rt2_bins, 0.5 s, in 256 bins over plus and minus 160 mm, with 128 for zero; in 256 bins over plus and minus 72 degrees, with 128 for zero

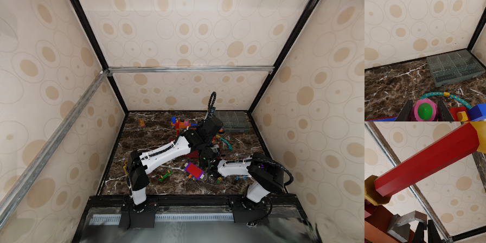R 330 -73 229, 99 -12 1, 7 50 -86, 3. L 344 -86 342, 89 -27 -36, -30 -95 -2, 27. Camera -126 71 897, 65 -2 -76, -2 -100 0

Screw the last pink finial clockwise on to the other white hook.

0 128 128 128 128 128 128 255 128 128 121 127 127 128 218
